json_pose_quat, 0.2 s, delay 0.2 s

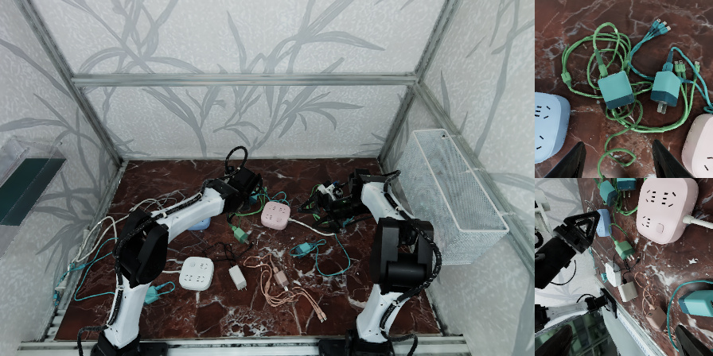R 341 -197 166, 5 84 -54, -9 -53 -84, 93. L 449 48 102, 56 13 -82, 17 -99 -4, 59. Camera -113 -64 902, 64 -1 -77, -1 -100 0
{"right": {"position": [0.341, -0.197, 0.166], "rotation": [0.481, -0.875, 0.053, -0.002], "gripper": 0.093}, "left": {"position": [0.449, 0.048, 0.102], "rotation": [0.045, -0.950, -0.074, -0.299], "gripper": 0.059}}

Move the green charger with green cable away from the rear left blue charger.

{"right": {"position": [0.341, -0.197, 0.165], "rotation": [0.480, -0.876, 0.053, -0.002], "gripper": 0.094}, "left": {"position": [0.499, 0.060, 0.061], "rotation": [0.091, -0.906, -0.216, -0.353]}}
